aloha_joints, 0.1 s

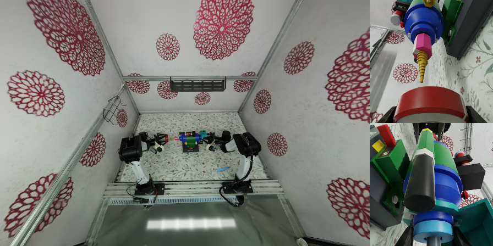R joints 8 116 37 69 -66 -87, 356 -99 105, 27 96 -6, 20 1 98, 39. L joints 14 111 40 32 80 116, 360 220 90, 36 -93 -10, -23 2 -97, 70. Camera -137 65 878, 65 -1 -76, -2 -100 0
[0.239, 1.937, 0.698, 0.560, 1.388, 2.023, 0.75, 0.133, 2.030, 0.649, 1.200, -1.144, -1.512, 0.42]

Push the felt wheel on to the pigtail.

[0.228, 1.951, 0.658, 0.769, 1.500, 1.998, 0.31, 0.133, 2.030, 0.649, 1.200, -1.144, -1.511, 0.00]
